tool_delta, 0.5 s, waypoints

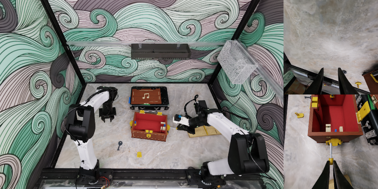R 227 772 389, -60 79 11, 15 -3 99, 10. L -228 784 450, -16 97 -16, 95 20 23, 34. Camera 871, 0 76 65, 100 0 0

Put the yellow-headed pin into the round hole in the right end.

R505493509504501501490 L500500500500500500501
